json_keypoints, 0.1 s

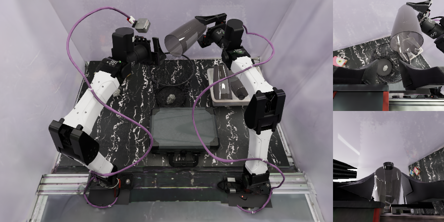R 610 -76 358, 87 50 -3, -3 -1 -100, 77. L 445 99 342, 79 -52 -31, -45 -85 28, 66. Camera -124 31 855, 50 3 -86, 3 -100 -2
{"right": {"points": [506.0, -135.3, 361.6, 611.7, -75.4, 406.3, 608.6, -76.1, 309.4]}, "left": {"points": [350.1, 162.1, 379.1, 426.1, 62.9, 354.0, 464.8, 135.8, 330.2]}}

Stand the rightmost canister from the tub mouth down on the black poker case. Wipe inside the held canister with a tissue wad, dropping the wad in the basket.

{"right": {"points": [484.5, -122.6, 375.6, 588.8, -61.6, 399.5, 589.1, -65.8, 343.8]}, "left": {"points": [359.4, 187.6, 378.1, 431.3, 88.9, 341.7, 469.0, 162.4, 318.1]}}
